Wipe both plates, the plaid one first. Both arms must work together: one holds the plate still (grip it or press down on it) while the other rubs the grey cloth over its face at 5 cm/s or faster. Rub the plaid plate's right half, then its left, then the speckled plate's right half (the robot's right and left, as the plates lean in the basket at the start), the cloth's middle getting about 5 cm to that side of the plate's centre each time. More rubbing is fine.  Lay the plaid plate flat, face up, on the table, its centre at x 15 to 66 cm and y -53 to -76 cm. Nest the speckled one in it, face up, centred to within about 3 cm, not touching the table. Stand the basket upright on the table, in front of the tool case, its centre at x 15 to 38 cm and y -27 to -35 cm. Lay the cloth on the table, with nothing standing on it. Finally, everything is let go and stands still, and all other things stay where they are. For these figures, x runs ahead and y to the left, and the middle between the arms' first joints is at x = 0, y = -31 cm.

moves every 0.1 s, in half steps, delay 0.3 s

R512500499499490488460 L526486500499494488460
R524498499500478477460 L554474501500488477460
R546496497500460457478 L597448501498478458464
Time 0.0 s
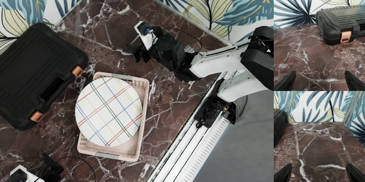C574 R495660349435530569571491570093 L408671236439541568575503566093

R558496493499444443500 L625438494496468442484
R563506484495428425500 L641446482490458425492
R562514472491418416500 L647460467481450414500
R568528457487410409500 L649494450473446410500
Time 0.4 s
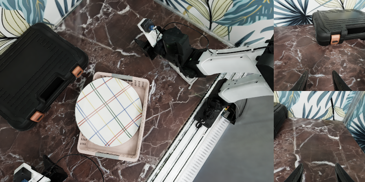C574 R501658351433537565564484575053 L419663239442544569574494567042

R577536445484408408500 L650516439467444412500
R583540441482406408500 L641536434468446423500
R589540438479408408500 L628544436471446436500
R595532439480408409500 L615552443475450446500
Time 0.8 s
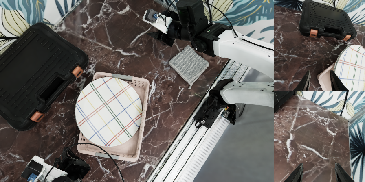C574 R511654356435561546530465589053 L445648245455562564560468573038

R601522441480410409500 L610548455482452454500
R609524445480414409500 L588536467489456463500
R618528449479420408500 L573524476492462471500
R611558444472438418500 L535510483497470482500
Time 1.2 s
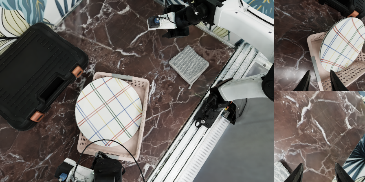C574 R522656354455587520477467592053 L470654240472582549536462585038

R603582440466454427500 L510498487498478491500
R583588443466470443500 L496494488499486496500
R568584447467482455500 L495494491497492500500
R544552458475490468500 L494494492497494500500
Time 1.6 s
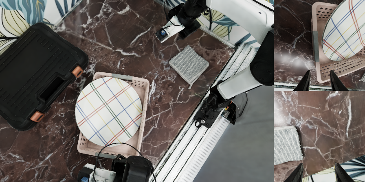C574 R534661351487599505439488578053 L483659238478588543518461590038

R528522471484492479500 L495492491
R517504477489494489500 L495494494
R516500478490496490500 L496496495
R516500478489496493500 L496498495
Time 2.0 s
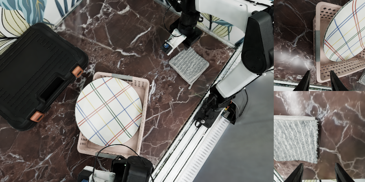C574 R542673347507600493433510573053 L483659238478588542514460591038

R516500478489496493500
R513500477489496493500
R511500479489498493500
R508500484494500495500
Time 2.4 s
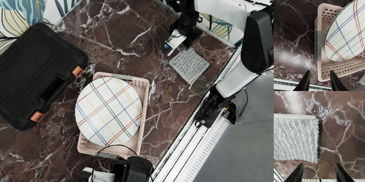C574 R543673347508599493432511573053 L483658237477589540513462591038

R505502491
R502502496
hold
hold
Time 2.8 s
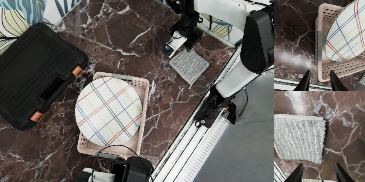C574 R544673345511599490432515571053 L483658236477589540513462592038

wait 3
R497518492500504500500 L489522511
R493538485500506500500 L479544519501498502500
R491554482501508502500 L476564524
R484560489505512504500 L480582523
R482548503508510507500 L487578525496504501500
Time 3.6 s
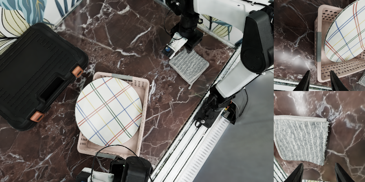C574 R545675343513598488432518571053 L481658238477588541512460591038

R481536515509508508500 L492570529499506498500
R480524520509506508500 L502550522500506497500
R484520518508504507500 L507534512500508497500
R485518514505502506500 L510522503499508496472
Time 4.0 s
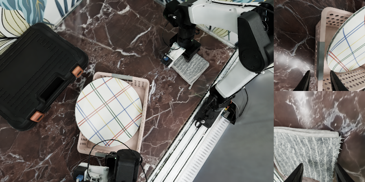C574 R545683338515598485435521573053 L477667241474588540510461592038

R487518510505502506500 L510522497495506496472
R487516510505502506500 L509522495495506496484
R487514510505502506500 L509518498498504497494
R487514510505502506500 L494518499498514497495
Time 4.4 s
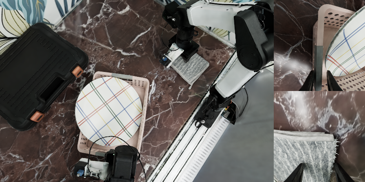C574 R544685339514598487435519574053 L476670243474587541511460591021

R487512510504502505500 L482518499496524495495
R487512510504502505500 L469516499496532495504
R487512510504502505500 L464518495496536498500
R487512510505502506500 L465518491494540499500
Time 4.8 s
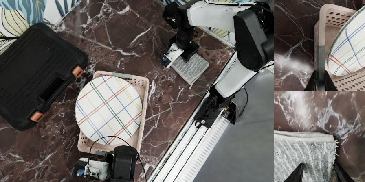C574 R544686339514598487435519574053 L475670243475587542514460591016

R490510510502502506500 L468518492493542501500
R489510509502502506500 L469518493493546501500
R489510509502502506500 L471518495491548502500
R489510509504502505500 L472518496491550502500
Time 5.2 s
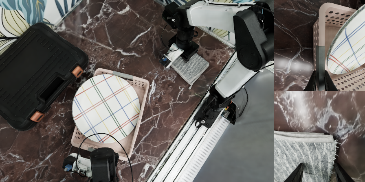C574 R544686339514598487435519574053 L469670244482587546523458588016

R489510509504502505500 L474518500491550502500
R490510510502502506500 L474518500491550502500
R490510510502500506500 L476518501491550502500
R487510510505500506500 L489518496491538502500
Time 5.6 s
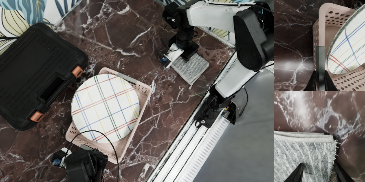C574 R544686339514598487436519574053 L461670245491587549539458582016

R487510510505502506500 L501518492491528502500
R490510510504502505500 L510518487490518500500
R489510509502500506500 L512518486490514500500
R489510509502500506500 L511518484490512500500
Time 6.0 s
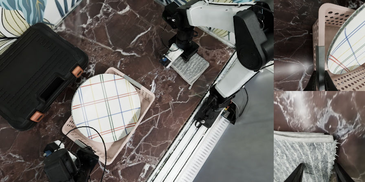C574 R544686339514598487436519574053 L456670247499586551552457574016

R489510509502500506500 L511518484490512500500
R490510510505502506500 L511518484490512500500
R490510510504502505500 L511518484489508499500
R489510509502502506500 L509516485489506499500
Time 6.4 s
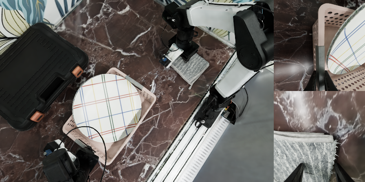C574 R544686339514598487436519574053 L456670247499586551554458572016

R489510509502500506500 L508516484490502497500
R487510510503500508500 L508516484490502497500
R487510510505502506500 L508516484490502497500
R489510509504502505500 L508516484490502497500
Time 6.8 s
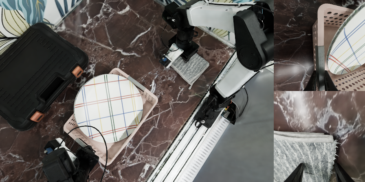C574 R544686339514598487436519574053 L456670247500586551558458570016

R489510509502500506460 L508516484492500496500
R489510509502500506460 L508516484492500496500
R489510511505500506464 L508516484492500496500
R494516502501500504479 L508516484492500496500
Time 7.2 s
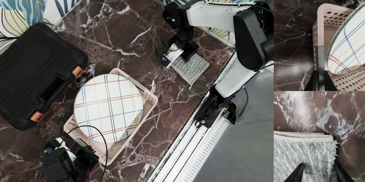C574 R544686339514598487436519574053 L456670247500586551558459570016

R494518502501500504481 L508516484492500496500
R494518502500500503482 L508516484492500496500
R496518501500500503482 L508516484492500496500
R494490502 L508516484492500496500
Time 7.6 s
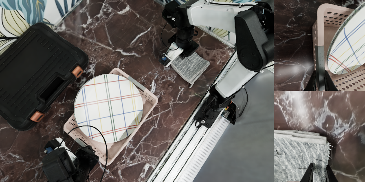C574 R544685340513598488436518574019 L456670247500586551558459570016

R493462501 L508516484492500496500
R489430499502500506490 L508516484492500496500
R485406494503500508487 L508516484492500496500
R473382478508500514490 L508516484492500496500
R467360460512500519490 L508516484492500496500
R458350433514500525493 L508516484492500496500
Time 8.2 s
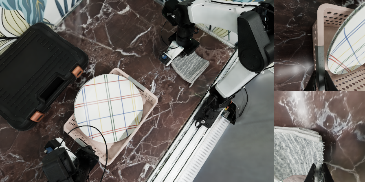C574 R543681340513598488435518574011 L456670247500586551558459570016

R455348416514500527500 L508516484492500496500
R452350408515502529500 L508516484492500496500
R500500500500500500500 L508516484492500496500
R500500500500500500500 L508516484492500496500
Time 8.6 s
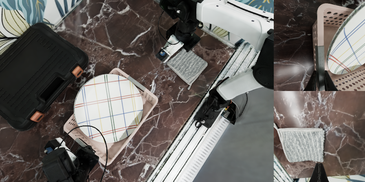C574 R536663336503600498432503573000 L456670247500586551558459570016

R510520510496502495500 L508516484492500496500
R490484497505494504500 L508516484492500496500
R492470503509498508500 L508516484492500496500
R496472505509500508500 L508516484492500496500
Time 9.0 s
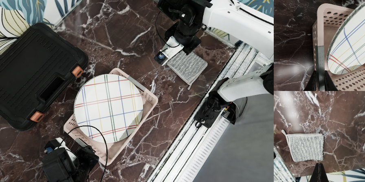C574 R533657331500600499431500573000 L456670247500586551558459570016

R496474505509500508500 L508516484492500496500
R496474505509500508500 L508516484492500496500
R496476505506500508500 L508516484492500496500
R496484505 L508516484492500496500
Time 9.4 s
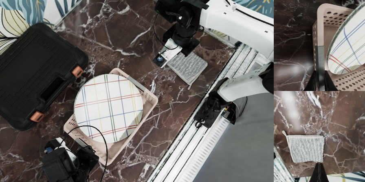C574 R532657330500600499430501571000 L456670247500586551558459570016

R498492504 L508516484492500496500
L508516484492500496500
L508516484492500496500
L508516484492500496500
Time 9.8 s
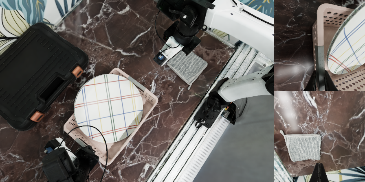C574 R531654331496600503430495571000 L456670247500586551558459570016

R509522508496500495540 L508516484492500496500
R518544519494500492540 L508516484492500496500
R525572532489502489539 L508516484492500496500
R531596539486502485513 L508516484492500496500
R530604542486500485507 L508516484492500496500
R528602546490498487500 L508516484492500496500
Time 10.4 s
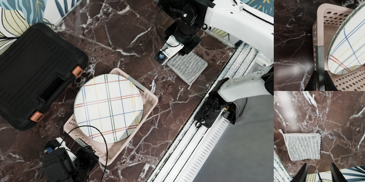C574 R532656332497600502430497572042 L456670247500586551558459570016

R519592538494496492500 L508516484492500496500
R513584530497496492500 L508516484492500496500
R508566517 L508516484492500496500
R506554511 L508516484492500496500
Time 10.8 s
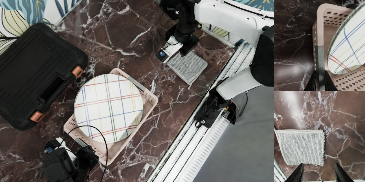C574 R537668337504600494432507573052 L456670247500586551558459570016

R508544507 L508516484492500496500
R510540503 L508516484492500496500
R510538500 L508516484492500496500
R512538499 L508516484492500496500
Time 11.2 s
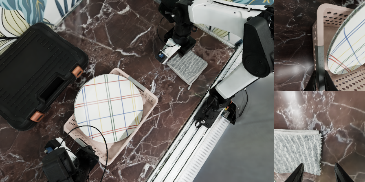C574 R537678341506600493431509572052 L456670247500586551558459570016

R513532497 L508516484492500496500
R513526497 L508516484492500496500
R515522496496500495500 L508516484492500496500
R515520493496500495500 L508516484492500496500
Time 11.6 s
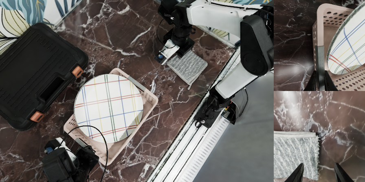C574 R537681342505600494431508572052 L456670247500586551558459570016

R515520493495500494500 L508516484492500496500
R514520492495500494500 L508516484492500496500
R512516493496500495500 L508516484492500496500
R509510495 L508516484492500496500
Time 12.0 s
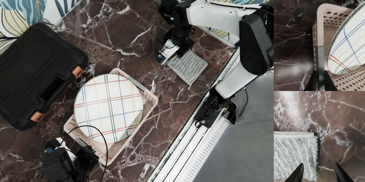C574 R537681342505600495431507572052 L456670247500586551558459570016

R504504499 L508516484492500496500
L508516484492498496500
L508516484492498496500
L508516484492498496500
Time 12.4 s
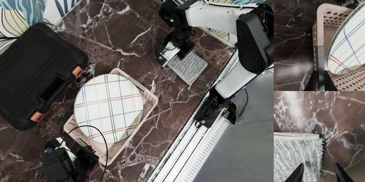C574 R538684341507599493431510572052 L456670247500586551559459570016

L508516484492498496500
R509500493495502494500 L508516484492498496500
R517502487490504490500 L508516484492498496500
R517506487490504490500 L508516484492498496500
R514506489491504492500 L508516484492498496500
R508508491495504496500 L508516484492498496500
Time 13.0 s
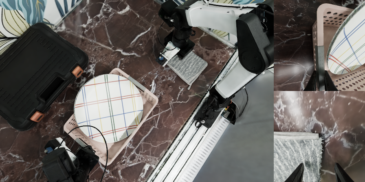C574 R539684341508599493431511572052 L456670247500586551559459570016

R507510492 L508516484492498496500
R505512494 L508516484492498496500
R504516495 L508516484492498496500
R502514496 L508516484492498496500
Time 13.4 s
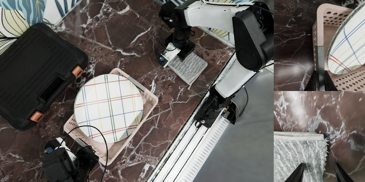C574 R540686340511599490432515572052 L456670247500586551559459570016

R502512496 L508516484492498496500
R502510496 L508516484492498496500
R500510497 L508516484492498496500
R502510496 L508516484492498496500
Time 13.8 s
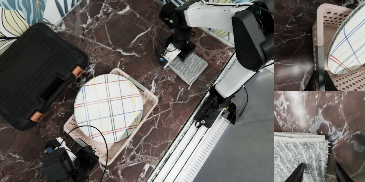C574 R541686340511599489432515572052 L456670247500586551559459570016

R502510496 L508516484492498496500
R502510496 L508516484492498496500
R502510496 L508516484492498496500
R502510496 L508516484492498496500
R502510496 L508516484492498496500
R502510496 L508516484492498496500
R502510496 L508516484492498496500
R502510496 L508516484492498496500
R500510497499502498460 L508516484492498496500
R502510496499502498460 L508516484492498496500
R497510502500502500466 L508516484492498496500
R499516498499502498481 L508516484492498496500
R499516496499502498484 L508516484492498496500
R500516497499502498484 L508516484492498496500
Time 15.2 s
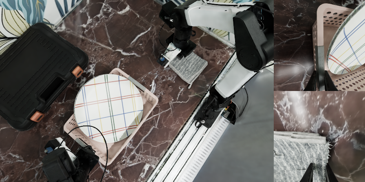C574 R541685340511599489432516572019 L456670247500586551559459570016

R500516497499502498485 L508516484492498496500
R500516497 L508516484492498496500
R500516497 L508516484492498496500
R500516497 L508516484492498496500
R500516497 L508516484492498496500
R500516497 L508516484492498496500
R500516497 L508516484492498496500
R500516497 L508516484492498496500
R500516497 L508516484492498496500
R500518497 L508516484492498496500
R500518497 L508516484492498496500
R500518497 L508516484492498496500
R500518497 L508516484492498496500
R500518497 L508516484492498496500
R501504494 L508516484492498496500
R502490493 L508516484492498496500
R504476492 L508516484492498496500
R505464491499500498487 L508516484492498496500
R506446488499500498489 L508516484492498496500
R505426486499502498490 L508516484492498496500
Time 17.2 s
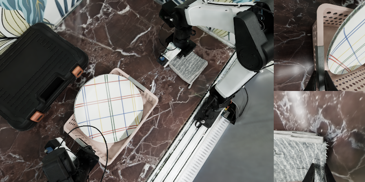C574 R541684340511599489433515572014 L456670247500586551559459570016

R503410488500502500490 L508516484492498496500
R503402488500502500490 L508516484492498496500
R505426484 L508516484492498496500
R507452482 L508516484492498496500
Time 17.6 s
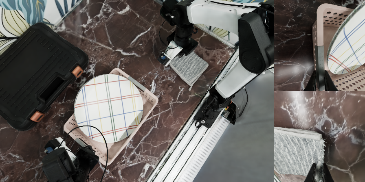C574 R541679339512599488433516572011 L456670247500586551559459570016

R507470482 L508516484492498496500
R503476488 L508516484492498496500
R499476493 L508516484492498496500
R498476494 L508516484492498496500
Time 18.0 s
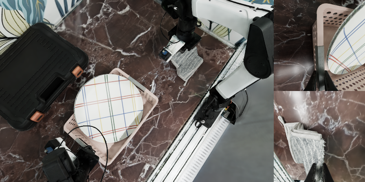C574 R542671339512599488433516572011 L456670247500586551559459570016

R498478497 L508516484492498496500
R499484498 L508516484492498496500
R499492498 L508516484492498496500
L508516484492498496500
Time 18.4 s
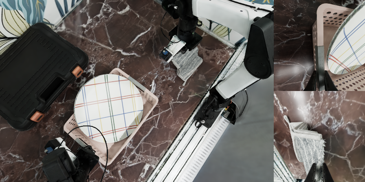C574 R542670338512598487434518573011 L456670247500586551559459570016

L508516484492498496500
L508516484492498496500
L508516484492498496500
L508516484492498496500
